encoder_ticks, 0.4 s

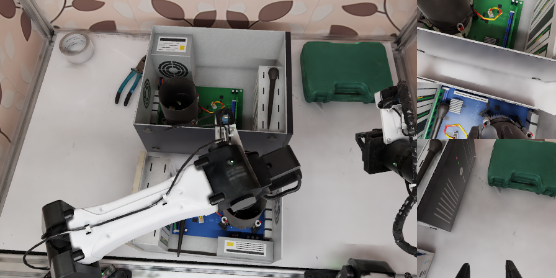R joints -4 55 65 -57 -9 -10, 267 -297 258, 68 12 -72, 17 -99 -1, 29. L joints -69 109 109 -81 -33 -74, 234 -22 212, 56 7 -83, 15 -99 2, 17. Camera -3 1 857, 41 2 -91, 0 -100 -2
2005,2675,2786,1405,1941,1937,29,1264,3286,3284,1130,1673,1206,17

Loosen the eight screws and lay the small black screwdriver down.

2005,2675,2786,1405,1941,1937,29,1310,3153,3115,1393,1809,1630,0
